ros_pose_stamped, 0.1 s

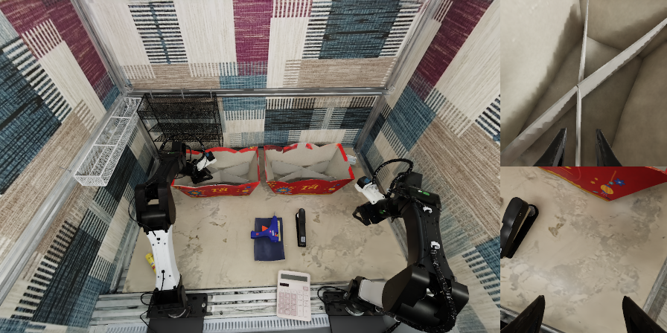R 264 -365 193, 39 18 -90, 43 -90 1, 77. L 510 243 100, 30 -59 -75, -89 -45 -1, 30. Camera -106 46 903, 64 0 -77, -1 -100 -1
right_pose: {position: {x: 0.2637, y: -0.3648, z: 0.1934}, orientation: {x: -0.952, y: -0.214, z: -0.215, w: 0.045}}
right_gripper: {position: 0.0771}
left_pose: {position: {x: 0.5101, y: 0.2431, z: 0.1002}, orientation: {x: 0.797, y: -0.491, z: 0.302, w: 0.182}}
left_gripper: {position: 0.0296}

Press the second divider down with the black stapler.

right_pose: {position: {x: 0.2636, y: -0.3647, z: 0.1937}, orientation: {x: -0.952, y: -0.214, z: -0.215, w: 0.045}}
right_gripper: {position: 0.0784}
left_pose: {position: {x: 0.5090, y: 0.2445, z: 0.1101}, orientation: {x: 0.797, y: -0.489, z: 0.304, w: 0.182}}
